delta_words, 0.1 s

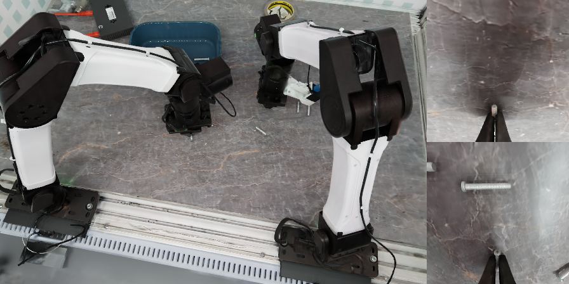R 137 715 439, 0 100 0, -16 0 -99, 3. L -63 715 356, 0 100 -1, 99 0 12, 4. Camera 728, -1 91 42, 100 1 0

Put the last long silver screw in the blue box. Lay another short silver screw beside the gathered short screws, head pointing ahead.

R up 27 near 5 tipnear 1 close 3 L left 2 up 27 tipleft 1 close 4
